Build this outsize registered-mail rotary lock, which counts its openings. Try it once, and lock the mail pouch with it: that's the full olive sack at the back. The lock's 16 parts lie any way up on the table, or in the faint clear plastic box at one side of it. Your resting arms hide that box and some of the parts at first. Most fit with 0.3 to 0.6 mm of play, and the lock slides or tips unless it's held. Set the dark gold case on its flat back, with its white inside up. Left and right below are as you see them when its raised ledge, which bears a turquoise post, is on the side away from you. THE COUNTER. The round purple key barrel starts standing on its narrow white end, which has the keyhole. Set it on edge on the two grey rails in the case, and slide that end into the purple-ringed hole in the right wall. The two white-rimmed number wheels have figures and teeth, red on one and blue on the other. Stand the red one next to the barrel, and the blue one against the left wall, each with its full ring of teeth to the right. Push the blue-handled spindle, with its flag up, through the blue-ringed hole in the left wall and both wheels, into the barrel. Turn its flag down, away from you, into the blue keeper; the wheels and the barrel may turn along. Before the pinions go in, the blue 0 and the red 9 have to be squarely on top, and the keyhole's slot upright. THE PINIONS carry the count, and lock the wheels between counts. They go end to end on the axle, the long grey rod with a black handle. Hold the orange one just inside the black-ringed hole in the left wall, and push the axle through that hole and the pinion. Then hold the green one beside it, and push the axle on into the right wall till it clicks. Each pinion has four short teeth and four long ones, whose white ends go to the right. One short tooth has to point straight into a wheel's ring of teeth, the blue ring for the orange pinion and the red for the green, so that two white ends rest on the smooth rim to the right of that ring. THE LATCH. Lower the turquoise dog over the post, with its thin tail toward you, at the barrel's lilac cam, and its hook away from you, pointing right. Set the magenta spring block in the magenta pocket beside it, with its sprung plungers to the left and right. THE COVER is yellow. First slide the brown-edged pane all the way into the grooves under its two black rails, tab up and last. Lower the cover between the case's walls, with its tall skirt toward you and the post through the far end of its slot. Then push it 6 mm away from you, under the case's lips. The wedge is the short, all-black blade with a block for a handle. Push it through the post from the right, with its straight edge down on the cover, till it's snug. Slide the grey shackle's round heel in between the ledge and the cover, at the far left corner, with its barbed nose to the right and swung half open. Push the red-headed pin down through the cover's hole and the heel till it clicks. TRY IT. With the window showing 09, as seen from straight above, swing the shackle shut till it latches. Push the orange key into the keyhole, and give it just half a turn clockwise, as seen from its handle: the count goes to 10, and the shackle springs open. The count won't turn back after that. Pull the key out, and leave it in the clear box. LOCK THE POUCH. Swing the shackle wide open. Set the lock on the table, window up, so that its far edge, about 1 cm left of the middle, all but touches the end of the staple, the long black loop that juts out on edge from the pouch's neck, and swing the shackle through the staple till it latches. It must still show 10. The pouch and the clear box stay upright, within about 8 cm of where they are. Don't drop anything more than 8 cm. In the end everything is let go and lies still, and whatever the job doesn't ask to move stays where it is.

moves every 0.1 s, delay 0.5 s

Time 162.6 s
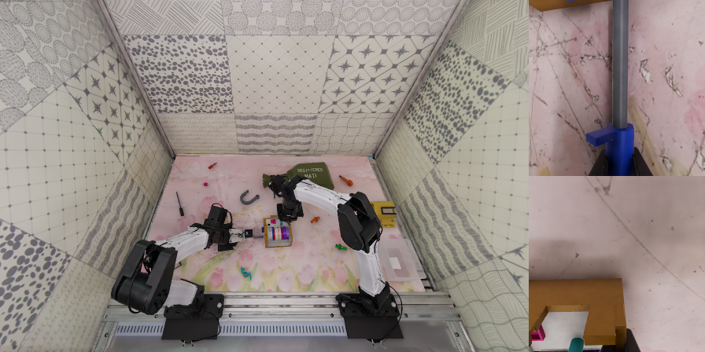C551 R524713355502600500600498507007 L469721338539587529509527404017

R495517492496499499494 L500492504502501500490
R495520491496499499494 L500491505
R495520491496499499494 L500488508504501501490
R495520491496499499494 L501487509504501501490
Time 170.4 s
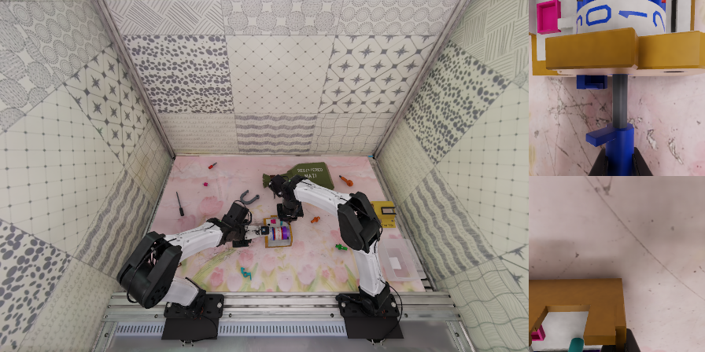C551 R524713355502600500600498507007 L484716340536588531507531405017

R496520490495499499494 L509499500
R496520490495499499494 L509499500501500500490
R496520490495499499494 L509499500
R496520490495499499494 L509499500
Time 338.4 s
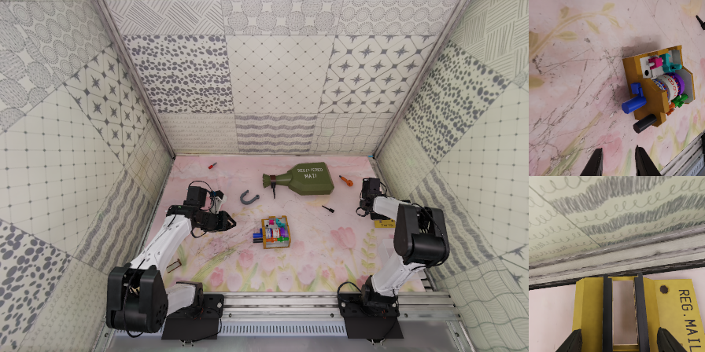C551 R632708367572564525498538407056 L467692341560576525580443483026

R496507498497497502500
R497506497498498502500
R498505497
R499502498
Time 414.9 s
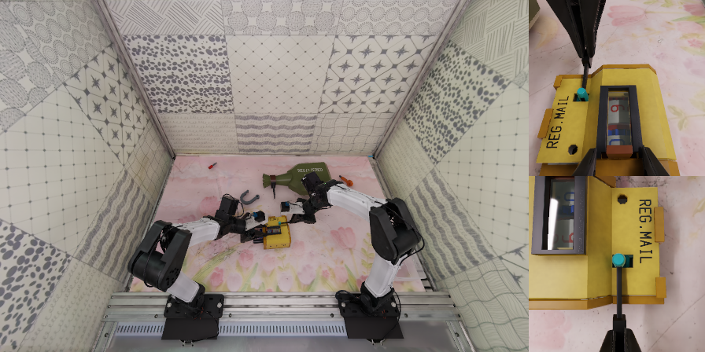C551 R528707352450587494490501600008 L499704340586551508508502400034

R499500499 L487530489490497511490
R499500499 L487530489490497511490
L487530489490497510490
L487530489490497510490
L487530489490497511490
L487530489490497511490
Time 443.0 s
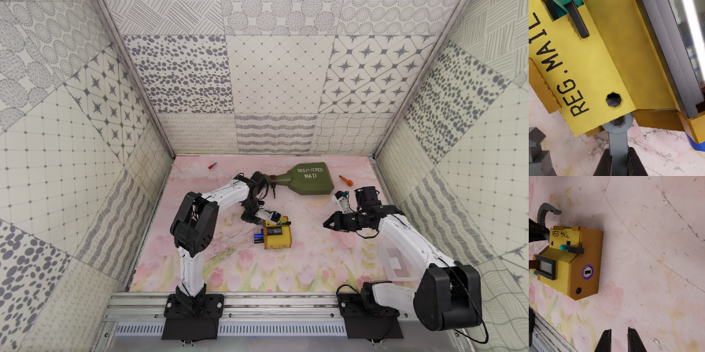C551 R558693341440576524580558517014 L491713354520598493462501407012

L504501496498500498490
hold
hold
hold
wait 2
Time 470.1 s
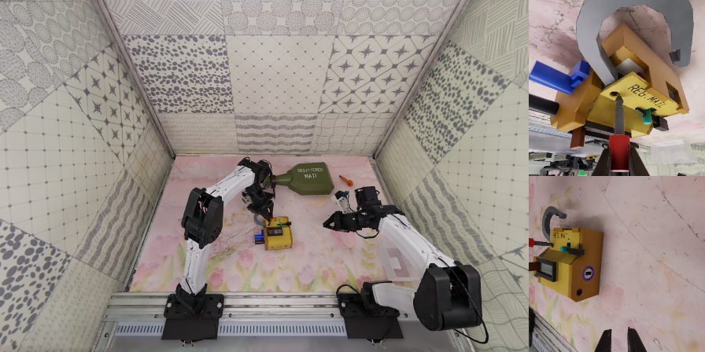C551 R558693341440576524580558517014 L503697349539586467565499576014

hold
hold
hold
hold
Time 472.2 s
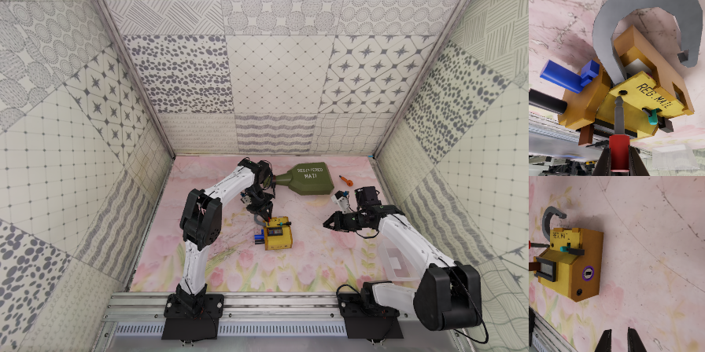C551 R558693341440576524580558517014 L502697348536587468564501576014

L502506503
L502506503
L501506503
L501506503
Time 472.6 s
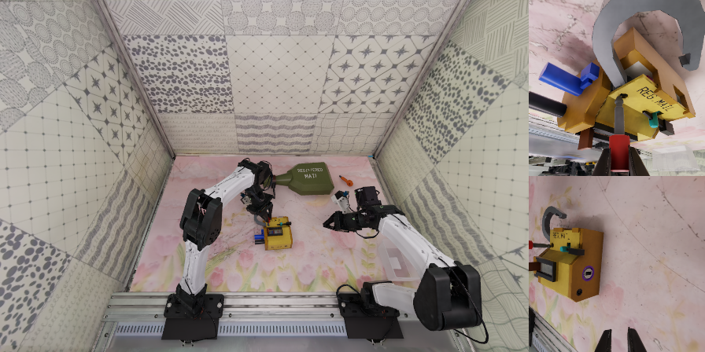C551 R558693341440576524580558517014 L502697348537588468564501576014

L501506503
L501506503
L500500500
hold
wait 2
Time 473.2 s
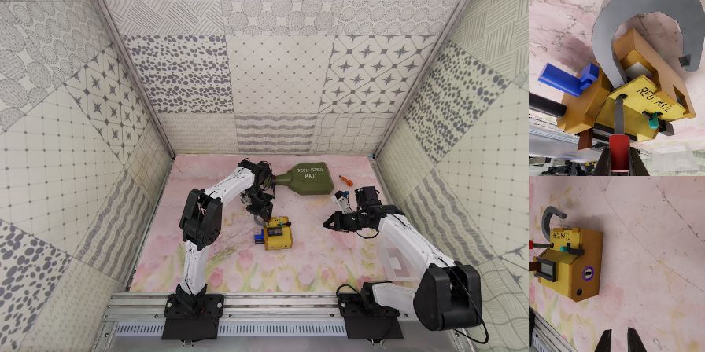C551 R558693341440576524580558517014 L502697348537588469564501577014

L500499501
L501497502
L501496503
L501494503
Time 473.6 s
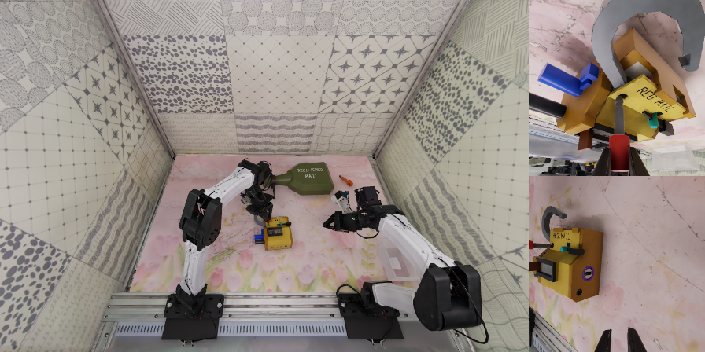C551 R558693341440576524580558517014 L502697348537588469564500577014

L501494503
L501494503
L501495502
L501496502
L500498501
L499502499
L499505499
L499506499
L500507500
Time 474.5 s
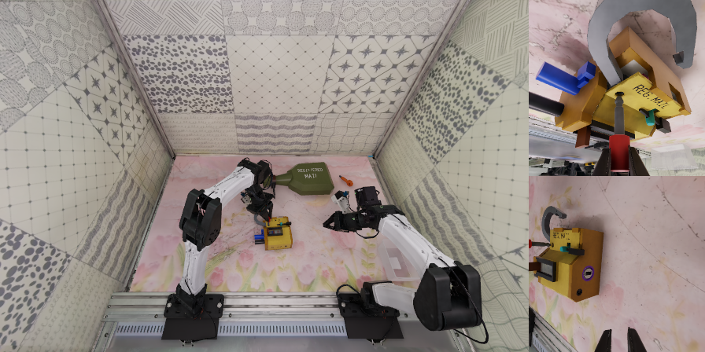C551 R558693341440576524580558517014 L502696349538588470564498577014

L500508500
L500509500
L500510500
L500511500
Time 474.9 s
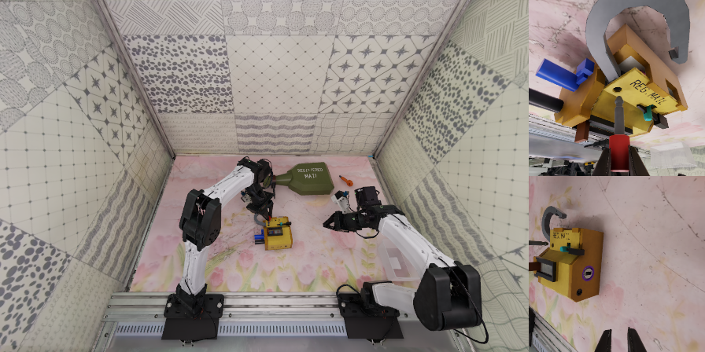C551 R558693341440576524580558517014 L502695349538588470564499577014

L500512500
L500512500
L500513500
L500514500
L500514500
L500513500
L500512500
L500511500
L500510500
L500510500
L500508500
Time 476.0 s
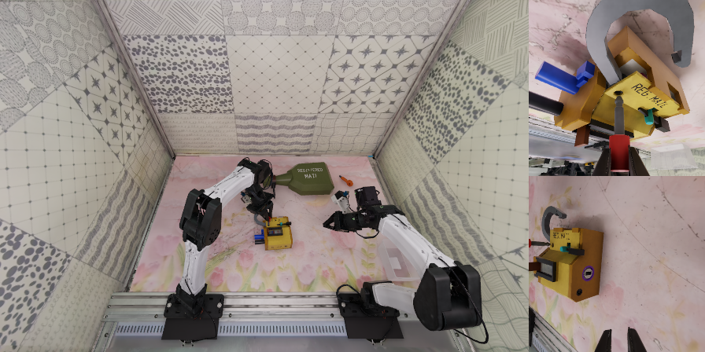C551 R558693341440576524580558517014 L502697349537588470564499577014

L500505501
L500502501
hold
hold
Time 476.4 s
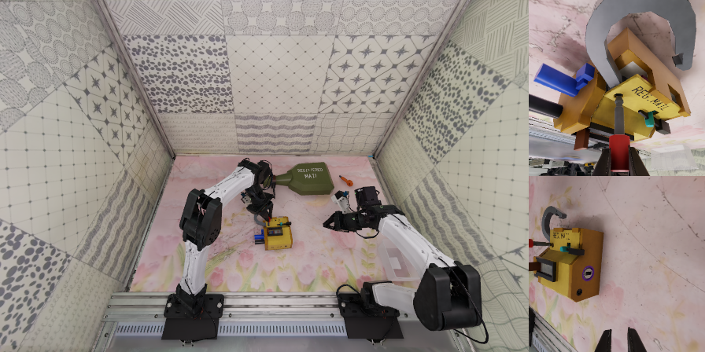C551 R558693341440576524580558517014 L502698349537588469564499577014

hold
L500503500
L500506500
L500508500
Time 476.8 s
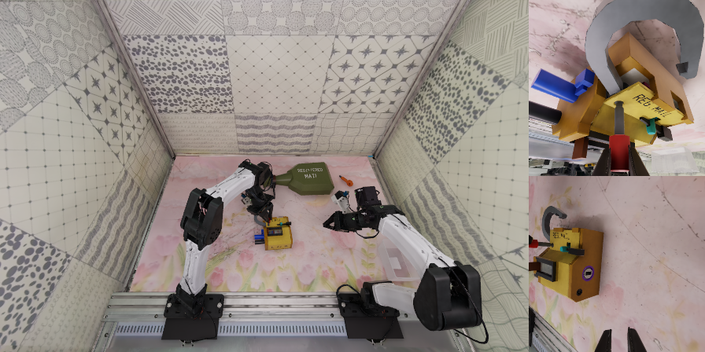C551 R558693341440576524580558517014 L502699349537588469564500577014

L500508500
L500508500
L500508500
L500507500
L500506501
L500505500
L500505500
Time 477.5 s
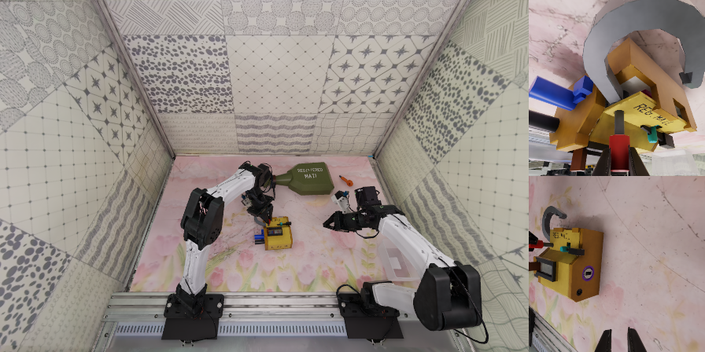C551 R558693341440576524580558517014 L502702349537588469564500577014

L500505500
L500505500
L500506500
L500507500
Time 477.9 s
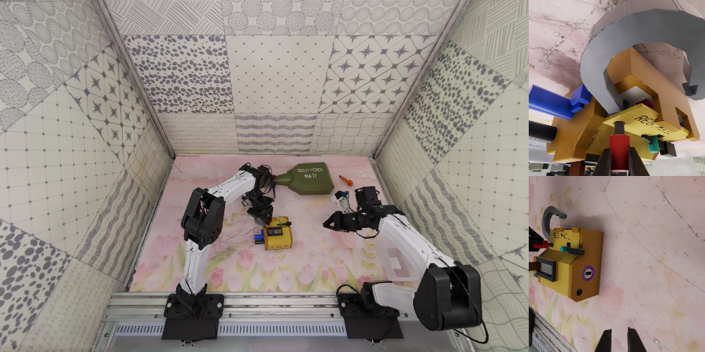C551 R558693341440576524580558517014 L502704349537588469564500577014

L500506500
L500504500
hold
hold
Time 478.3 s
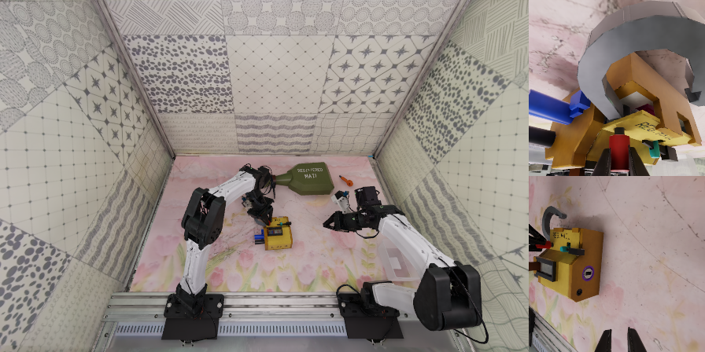C551 R558693341440576524580558517014 L502705349537588469564500577014

hold
L499503500500500501490
L497506500500500502490
L496509501
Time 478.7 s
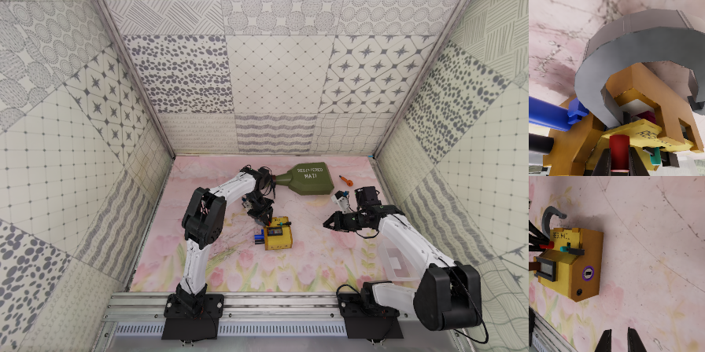C551 R558693341440576524580558517014 L502706349537588469564500577014

L494511501500500504490
L494513500500501504490
L493516500500501505490
L493516500500501505490
L493516500500501505490
L495511500500500504490
L497507500500500503490
L498503500500500501490
L500499500500500500490
hold
hold
hold
hold
L500500500500500500516
L500500500500500500516
L500500500500500500513
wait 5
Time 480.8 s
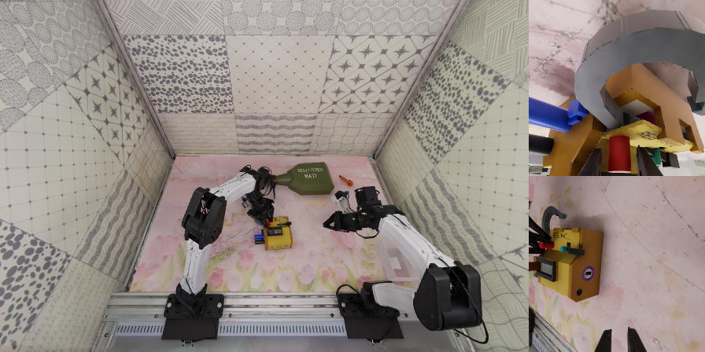C551 R558693341440576524580558517014 L502707349537588469564500576028

R492501499503493498539 L501497499
R483501499506486496539 L500493499
R478502500509480494520 L501490499
R476501502512478493500 L501486499
R478498506514478493500 L500473499
R478497507515477493500 L500461500
R478498508515477493500 L493469502508502500500
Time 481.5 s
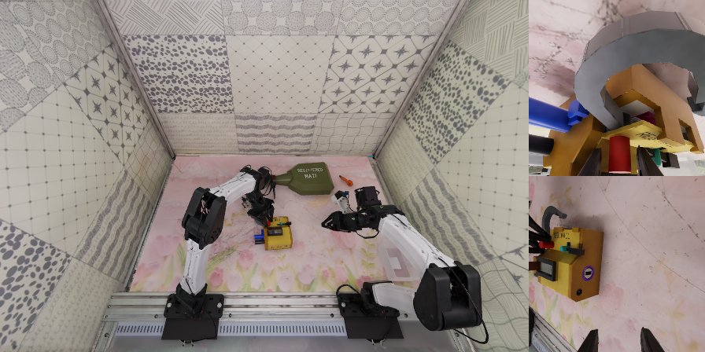C551 R556694340440577522580557521052 L502707349537588469564500576028

R477499507515477493500 L486483502514504500500
R477499506515477493500 L480494501520505501500
R477499506515476493500 L481496508525506499500
R478499506515476494500 L484496515529507499500
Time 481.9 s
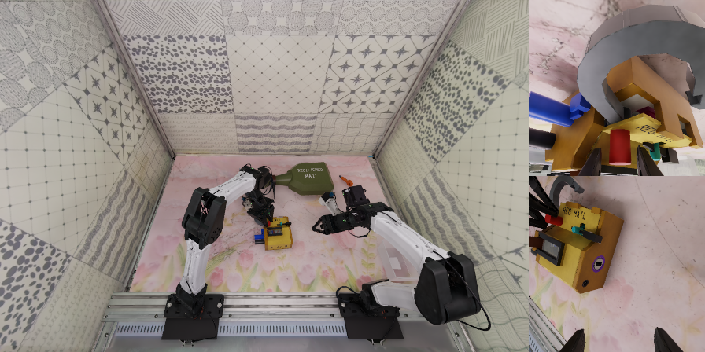C551 R548695339440578514575550544052 L503703350537588469564500576028

R478500506515476494500 L485497521532507498500
R478500505514476495500 L484498523532506499500
R477500505514476495500 L484497524533505499500
R477500504514476495500 L485496527534504500500
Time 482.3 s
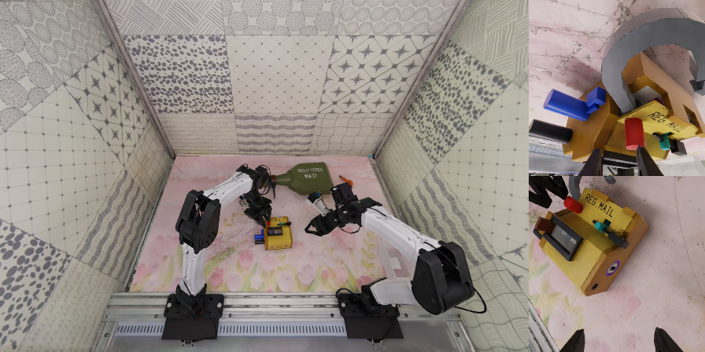C551 R541695339441580509564539566052 L497703347533591476568494573028

R477500503514476495500 L485495528534504500500
R477501502513476495500 L491490527527503499500
R478501502513475495500 L497486525520501498500
R486501501509482496500 L502483523515500497500
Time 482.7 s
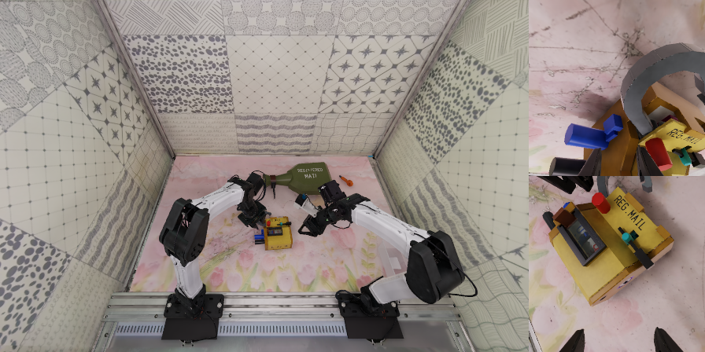C551 R533696340443582504547528584052 L491707347531595495573480565028

R488502500508484496500 L502484516511500497500
R489502500507485496500 L501485511509500498500
R487502500507485496500 L500485510508500498500
R491502499505488497500 L500487508506500498500
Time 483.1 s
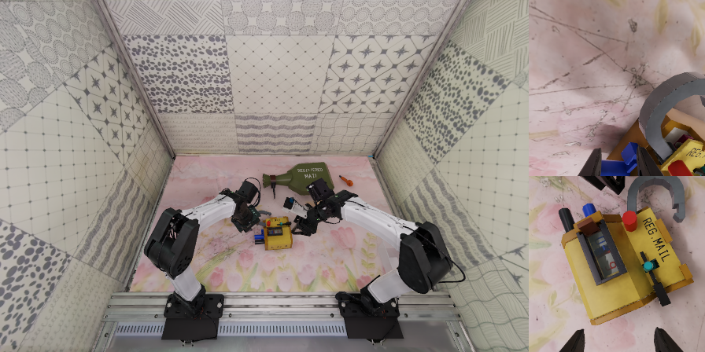C551 R525696340445584501526515595052 L487710349529595512576469557028

R493502499504490497500 L500492505504500499500
R493502499503491497500 L500498502
R491502499504490497500
R490502498504489497500
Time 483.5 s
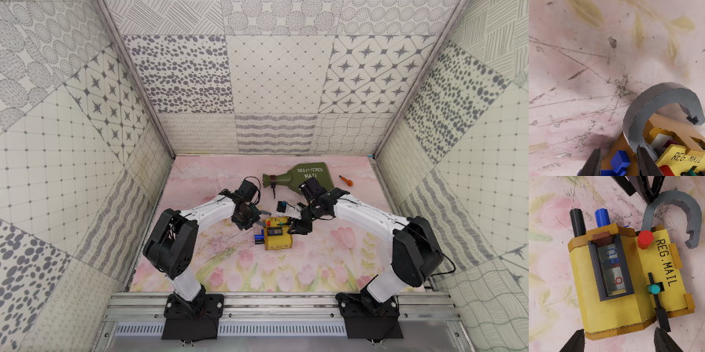C551 R521696341447585500511507599052 L487708352530594518576465555028

R491502498504489497500
R494502499503492498500
R497503499501495498500
R499503499500497498500
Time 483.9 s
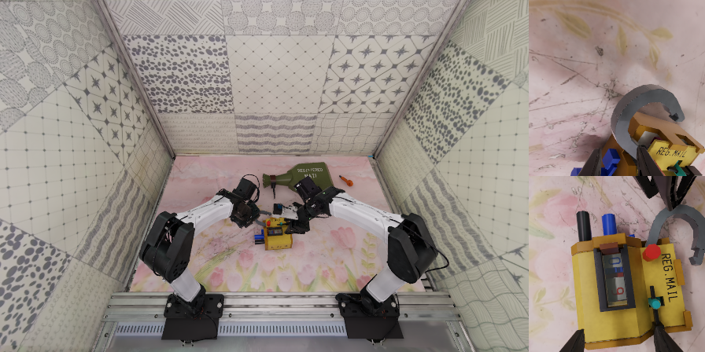C551 R518696341448585498502503600052 L487706353531593522576462553028

R499502499
R499502499
hold
R500502499
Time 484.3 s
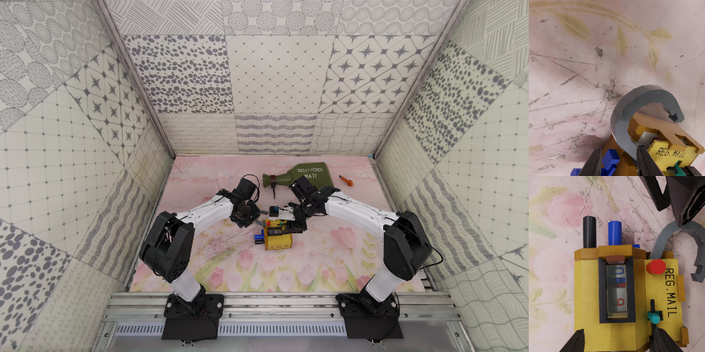C551 R516696341448586497493499600052 L487706353531593522576462553028

R500501498
hold
hold
hold
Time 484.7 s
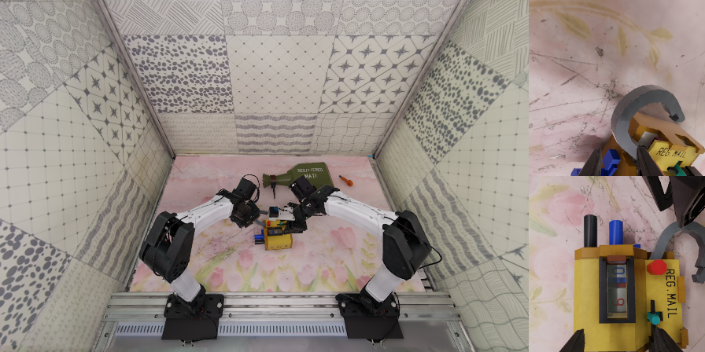C551 R516696341449586497492499600052 L487706353531593522576462553028

hold
hold
R496506500 L503506502
R494511500 L505511503
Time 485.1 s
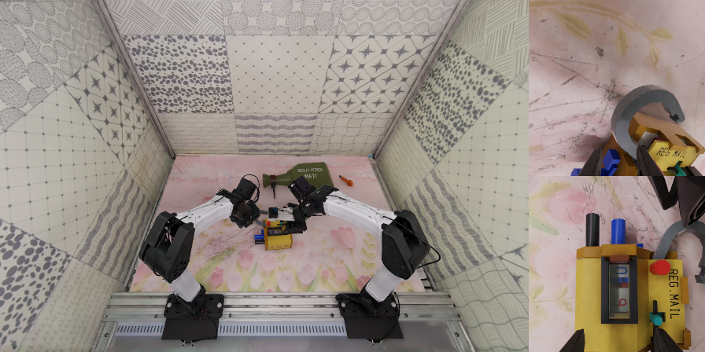C551 R516696340450587496492500600052 L487706353531593522576462553028

R492514501 L507515504
R493515501 L506517505
R496512501 L505517503
R497512500 L505517503
R497512499 L505516502
R496513499 L505518502
R497513498 L504517501
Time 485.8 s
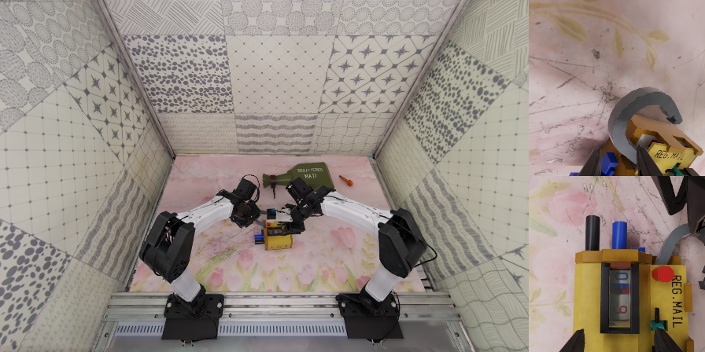C551 R514699340450587495490499600052 L488707354532592523575461553028

R497512499 L504517501497499501500
R498511499 L504515502
R499509499 L503514501
R500508499 L503511501
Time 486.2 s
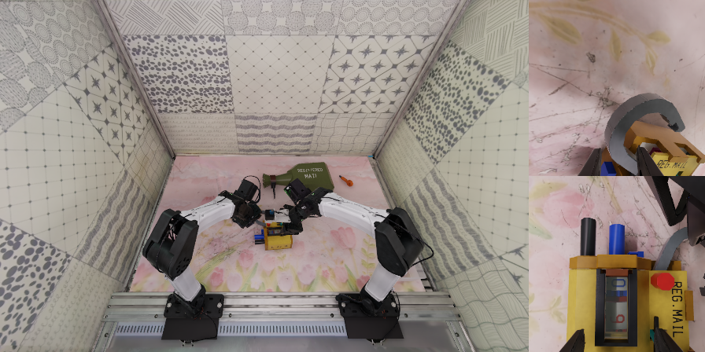C551 R513701340450587496490499599052 L489710355532592523575460552028

R501507498 L503510500
R502507498 L502510500
R502507498 L502510500
R502507498 L502508500
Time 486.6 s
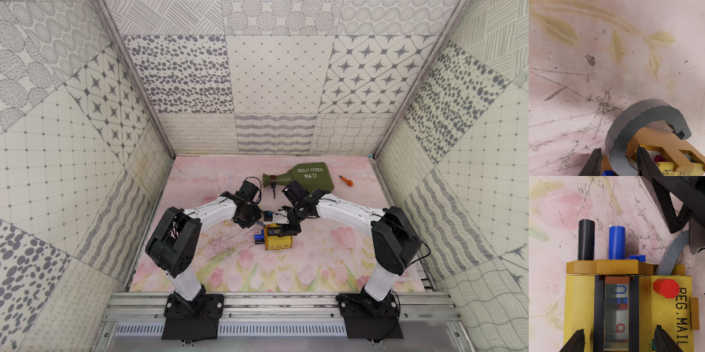C551 R512702340450587496490499599052 L489712356532592523576461552028

R501505498 L501504500
R500503500
L501499501
hold
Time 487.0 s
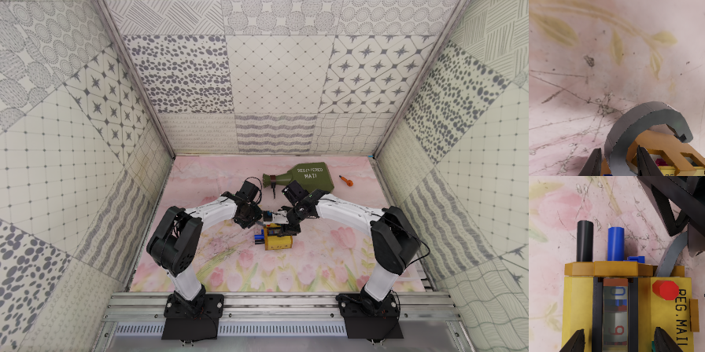C551 R512703340450586496490499600052 L490713356531592522576462553028

hold
hold
R501500499500500500460
R501500499500500500460
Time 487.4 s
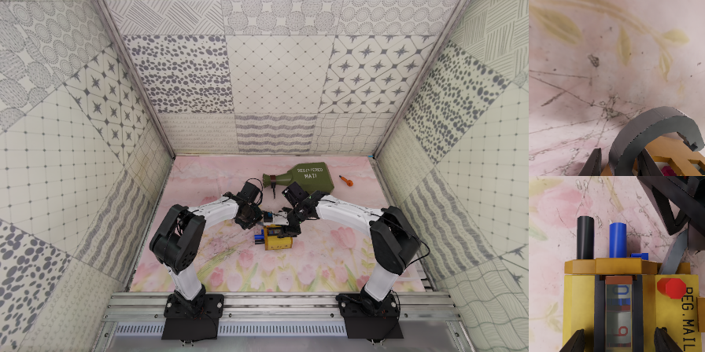C551 R512704340450587496491500600052 L490714355531593521575463554028

R501500500500500500467
R501500500500500500468
R501500500500500500468
hold
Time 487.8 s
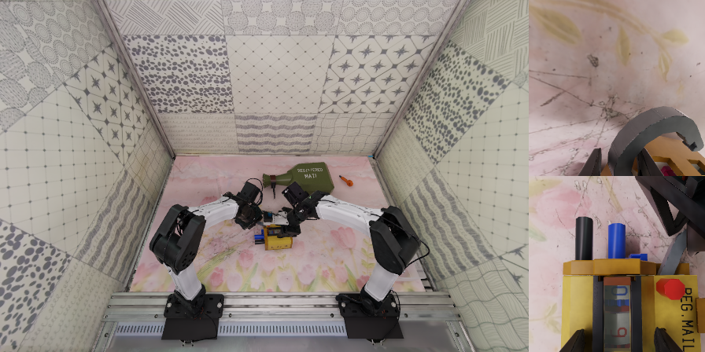C551 R512704340450586496491500600034 L490714355531593521575463554028

hold
hold
hold
R502501500 L501499504500506500500
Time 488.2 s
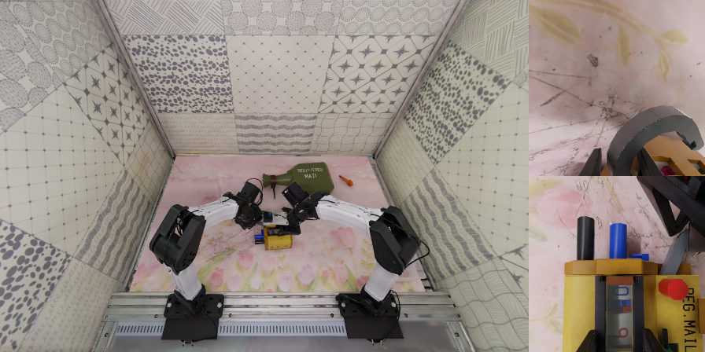C551 R512704340450586496491500600034 L490714355531593521575463554028

R502503499499500499490 L502499507501512500500
R503505498499500498490 L504499509501519500500
R504506497499500497490 L505499507500523500500
R505507497498500497490 L505499505499525500500
R506509497498501496490 L506500503498527500500
R507510496498501495490 L506500500498528500500
R508512495497501495490 L506500499498528500500
R510513495497501494490 L506500497498526499500
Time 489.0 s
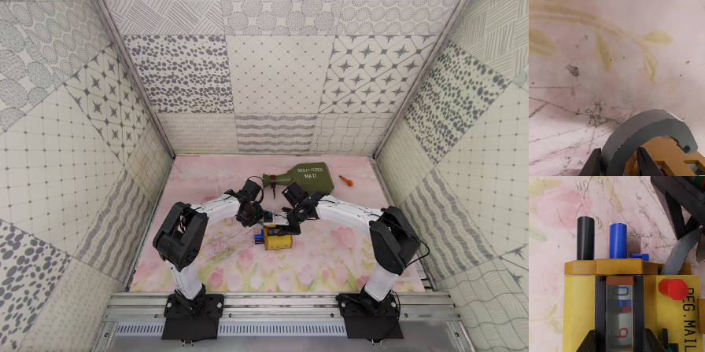C551 R512704340450586496491500600034 L492714359533593519582462543028

R511515495497501493490 L506500497497525499500
R510515494497501493490 L504500496497520499500
R510514495497501494490 L504500495497519499500
R510514495497501494490 L504500494497519499500
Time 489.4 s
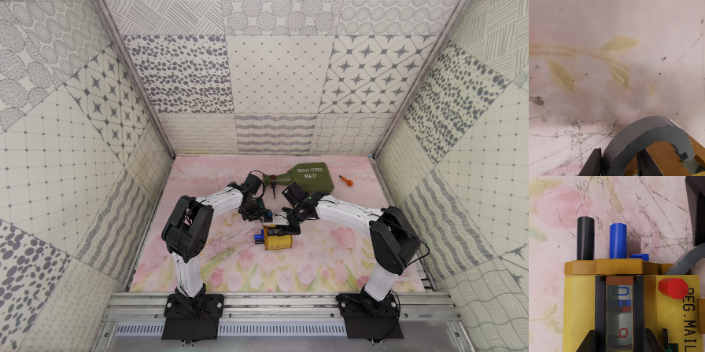C551 R512704340450586496491500600034 L494714362535593511590463522028

R510514495497501494490 L505500494497519499500
R510514494497501494490 L504500494497514499500
R510514495497501494490 L502500492497509498500
R510514495497501494490 L500499492496505498500
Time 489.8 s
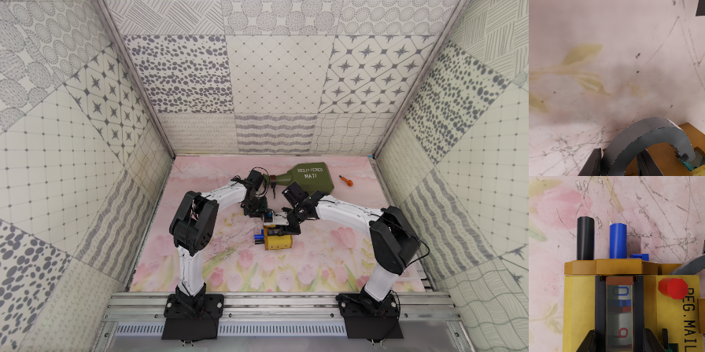C551 R512704340450586496491500600034 L497714363536593505593464503028

R510514495497501494490 L500499494497503498500
R509514494497501494490 L500499494497503498500
R509514494497501494490 L501499495497502498500
R510514494496501494490 L501499496497502498500
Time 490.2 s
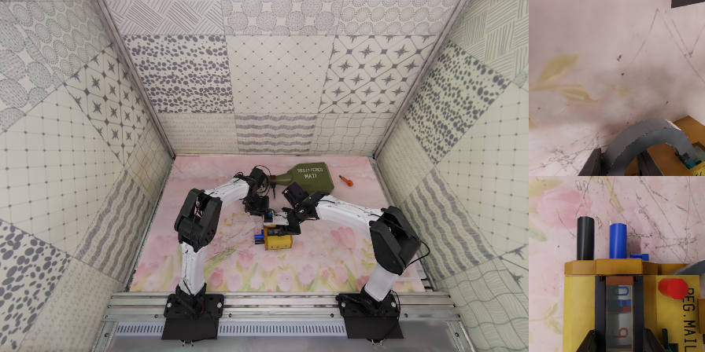C551 R512704340450586496491500600034 L498714364536593500593464491028

R510514495496501494490 L501499498
R510514495497501494490
R509514494497501493490
R509514494497501493490
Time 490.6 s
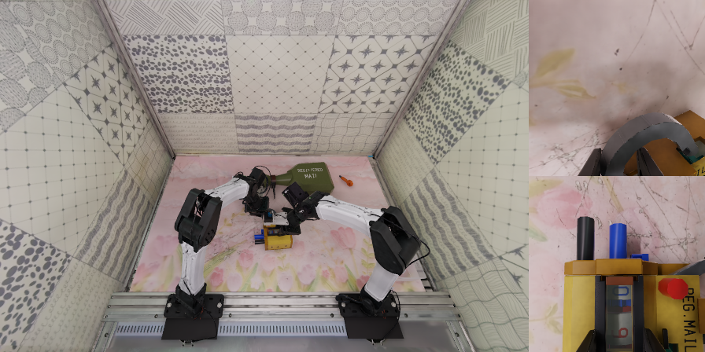C551 R512704340450586496491500600034 L498714363536593498593464489028

R510514495497501494490
R510514495497501494490
R510514495497501494490 L500500500500500500483
R510514495497501494490 L500500500500500500483
